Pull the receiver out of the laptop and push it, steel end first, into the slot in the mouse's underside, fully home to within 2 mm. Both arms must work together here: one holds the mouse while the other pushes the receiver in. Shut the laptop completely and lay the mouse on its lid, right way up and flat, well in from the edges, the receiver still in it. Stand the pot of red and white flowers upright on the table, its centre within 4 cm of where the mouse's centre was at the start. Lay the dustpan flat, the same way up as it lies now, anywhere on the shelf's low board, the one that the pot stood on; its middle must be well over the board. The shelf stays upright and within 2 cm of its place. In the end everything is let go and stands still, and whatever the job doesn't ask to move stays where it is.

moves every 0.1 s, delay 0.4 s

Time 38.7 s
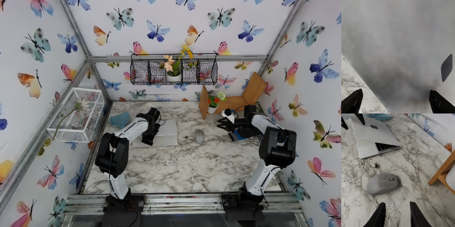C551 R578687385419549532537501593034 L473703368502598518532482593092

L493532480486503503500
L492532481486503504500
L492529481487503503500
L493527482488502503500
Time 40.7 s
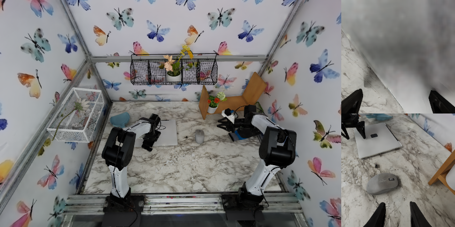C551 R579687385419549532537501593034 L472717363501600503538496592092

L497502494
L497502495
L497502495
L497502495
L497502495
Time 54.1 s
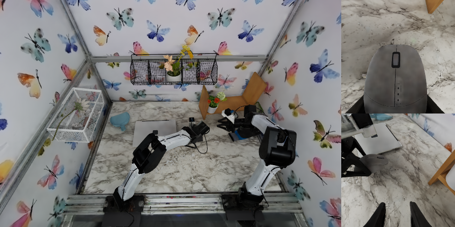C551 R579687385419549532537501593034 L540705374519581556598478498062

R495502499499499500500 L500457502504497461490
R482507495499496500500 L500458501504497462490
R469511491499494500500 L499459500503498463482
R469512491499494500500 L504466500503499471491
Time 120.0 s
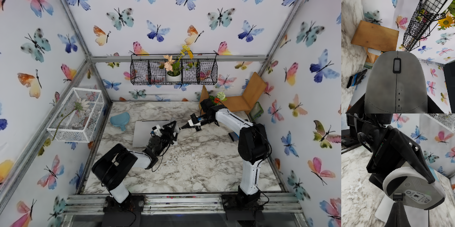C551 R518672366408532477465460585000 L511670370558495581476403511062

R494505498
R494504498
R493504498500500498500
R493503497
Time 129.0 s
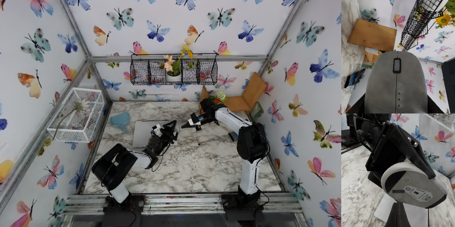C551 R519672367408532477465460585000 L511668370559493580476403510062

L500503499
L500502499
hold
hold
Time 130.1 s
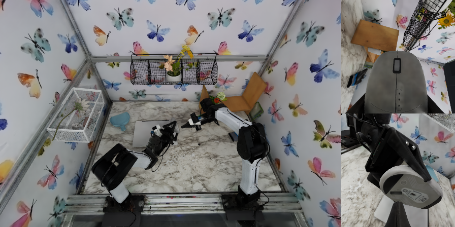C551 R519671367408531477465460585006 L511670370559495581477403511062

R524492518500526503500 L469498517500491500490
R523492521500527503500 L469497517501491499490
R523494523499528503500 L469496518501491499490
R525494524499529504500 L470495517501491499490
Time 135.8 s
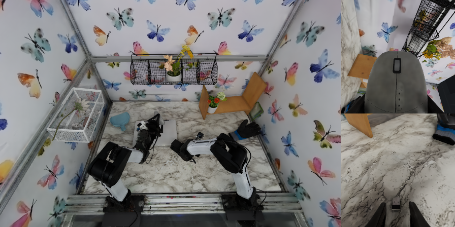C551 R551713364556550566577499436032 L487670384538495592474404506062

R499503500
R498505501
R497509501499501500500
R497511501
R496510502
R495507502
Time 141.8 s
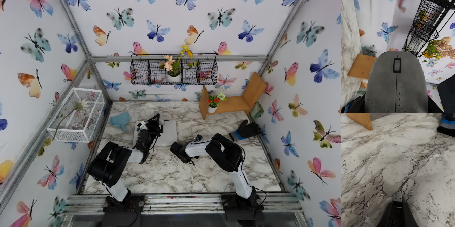C551 R550719364555549567577499436013 L487670384538495592474404506062

R499501501501500500510
R498500501501500500506
R496500503
R497501503
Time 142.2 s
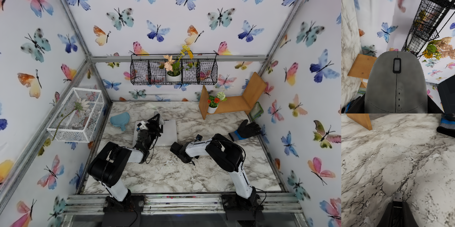C551 R551719364556549567577499437014 L487670384538495592474404506062

R497501503
R497501503
R497501503
R497500503
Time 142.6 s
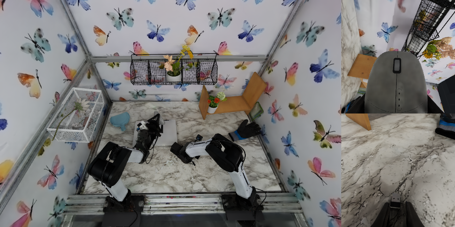C551 R551719364556549567577498437022 L487670384538495592474404506062

R498500503
R498500504
R498500503
R498500503
R498500503501500501491
R498500503501500501491
R500500501500500500487
R502500500500500499489
R503500499500501499493
R504500498
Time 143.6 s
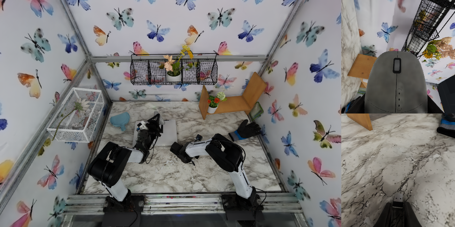C551 R550719365555549567577499437016 L487670384538495592474404506062

R504500498
R504500498
R504500498
R504500498
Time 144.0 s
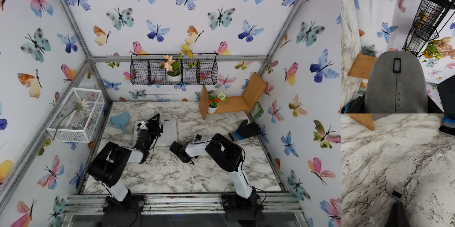C551 R549719365554549568578501437000 L487670384538495592474404506062

R503500498
R502500499
hold
hold
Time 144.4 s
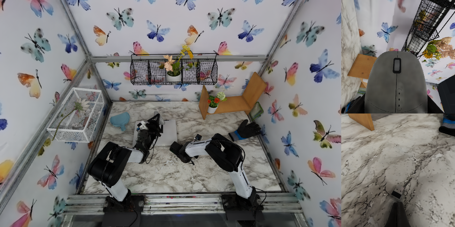C551 R550719365555549568578500437000 L487670384538495592474404506062

hold
R500500500500500500540
R500500500500500500540
R499500501500499501538
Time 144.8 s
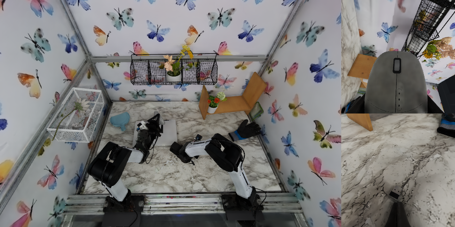C551 R550719365556549567577499436000 L487670384538495592474404506062

R496501502501499502513
R496501502501499502507
R496501501
R497501501
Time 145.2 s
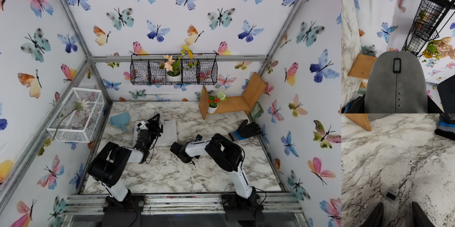C551 R551719364557548567577497436043 L487670384538495592474404506062

R497501500
R498500500
R499499500
R503499501
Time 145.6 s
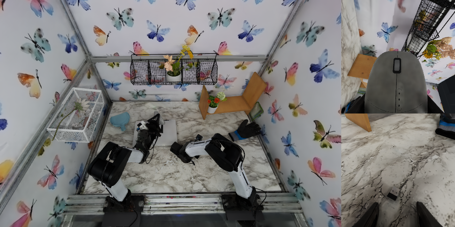C551 R551719365557548567577499436052 L487670384538495592474404506062

R505498502
R508497503
R510497503
R512497504
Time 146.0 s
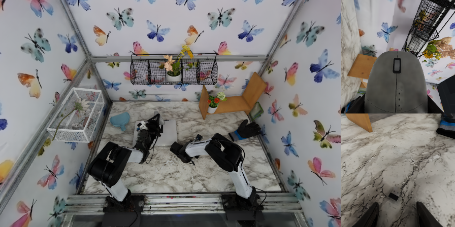C551 R551719365556548568577500436052 L487670384538495592474404506062

R513498503
R513499503
R511499502
R510500501
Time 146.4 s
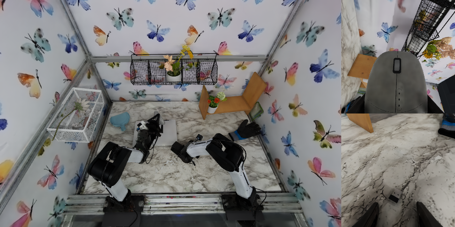C551 R551719366555548569578501437052 L487670384538495592474404506062

R508500500
R508500499
R508500499
R507500499
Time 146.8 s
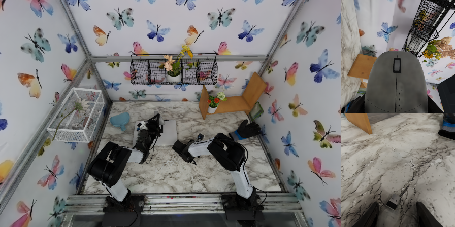C551 R553719367555548569578501438052 L487670384538495592474404506062

R508500498498502499500
R507500498498502499500
R507500498498502499500
R507500498
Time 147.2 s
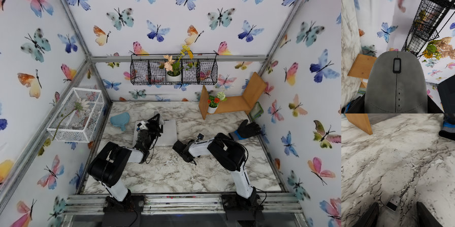C551 R553719367555547569578501438052 L487670384538495592474404506062

R507500498
R506500498
R505500497
R504500497
R503500497
R502500498
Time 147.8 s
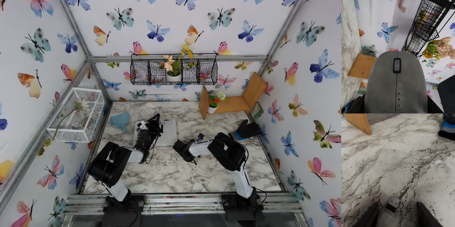C551 R554719367555548569578501437052 L487670384538495592474404506062

R501500498
hold
hold
hold
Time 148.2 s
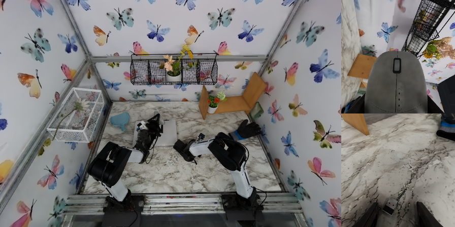C551 R555719367556548568577501436052 L487670384538495592474404506062

hold
hold
R499500500499499500491
R499500500499499500491
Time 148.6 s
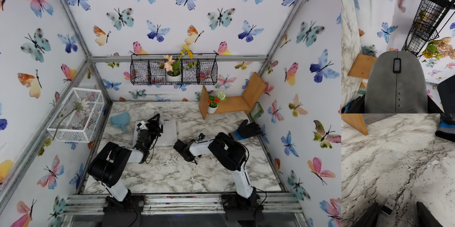C551 R555719367556548567577500436052 L487670384538495592474404506062

R499500500499499500488
R499500500500499500493
hold
hold
hold
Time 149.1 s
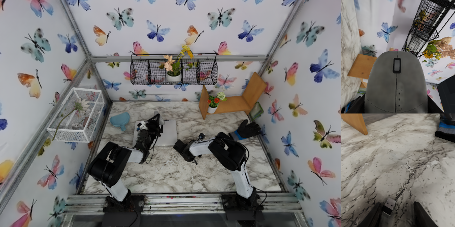C551 R555719367556548567577499436043 L487670384538495592474404506062

hold
R498500501501500501491
R498500501501500501491
R499500501500500501487
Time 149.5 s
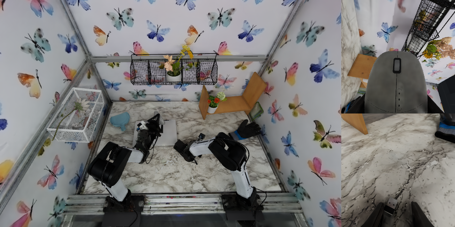C551 R555719367556548567577498437038 L487670384538495592474404506062

R499500500500500501491
R499500500500500501495
hold
hold
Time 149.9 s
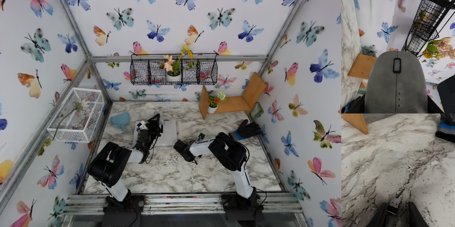C551 R555719367556548567577499437028 L487670384538495592474404506062

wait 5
R500500500500500500508
R500500500500500500508
R499500501501500501505
R497500502
R497500502
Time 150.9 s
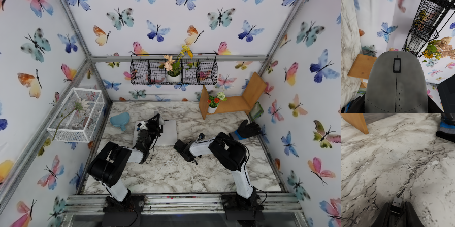C551 R555719367556548567577498437024 L487670384538495592474404506062

R497500502
R497499502
R498499502501501501500
R497498502501504501500
R496497501501506501500
R496497501501510500500
R500498498501513498500
R503498496501514496500
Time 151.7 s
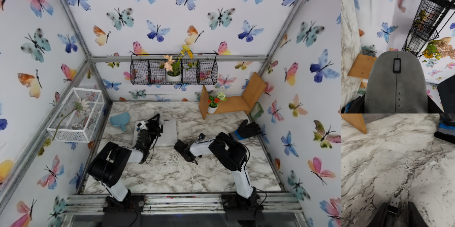C551 R556719366556549567577498437029 L487670384538495592474404506062

R505498494501514495500
R507498493501511495500
R508498493500509495500
R508499494500505495500
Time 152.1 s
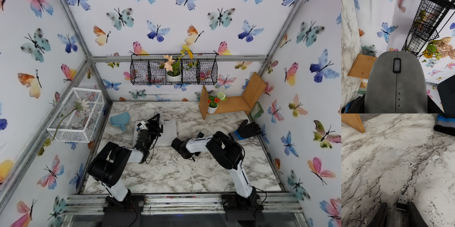C551 R553719368560552561571501430029 L487670384538495592474404506062

R508500495500503495500
R507500496500501495500
R506501497500501495500
R506501497500501495500
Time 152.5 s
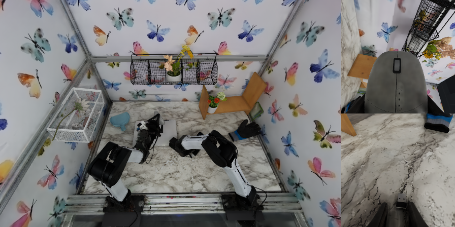C551 R553719367566551555563502422029 L487670384538495592474404506062

R506501497500500495500
R506501497499500495500
R506501497499500494500
R506501497499500495500
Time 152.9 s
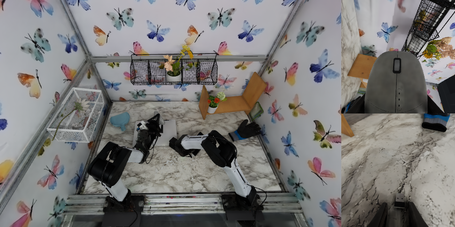C551 R553719367567552554562502421029 L487670384538495592474404506062

R504500498500500496500
R503500499
R502501499
hold
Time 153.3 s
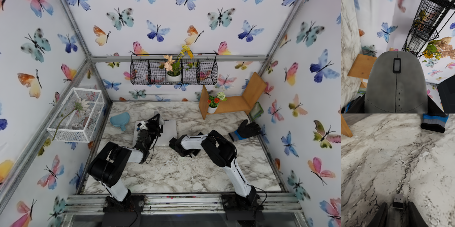C551 R554719367568550554561501421029 L487670384538495592474404506062

hold
hold
hold
R500501500499500500491
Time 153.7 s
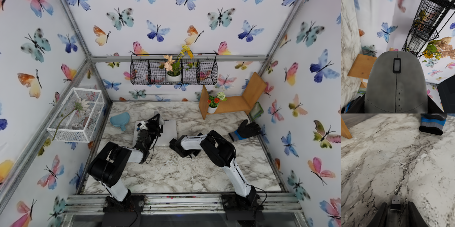C551 R554719366569548554561500421029 L487670384538495592474404506062

R500500500499500500491
R500500500499500500484
R499500500499500500486
R499500500499500500489
R499500500500500500490
R499500500500500501495
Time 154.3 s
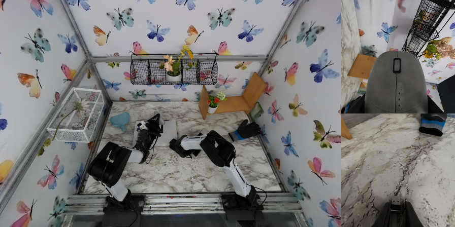C551 R554719366569548554562500421018 L487670384538495592474404506062

R499500500500500501495
R499500500500500501495
hold
hold
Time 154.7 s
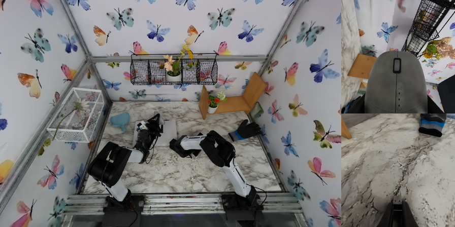C551 R555719366570548554562499421013 L487670384538495592474404506062

hold
R499496500500499501490
R499492501500497500490
R498483501501493500490
R498474501503490500490
R492465503506484500490
R485456508510479500490
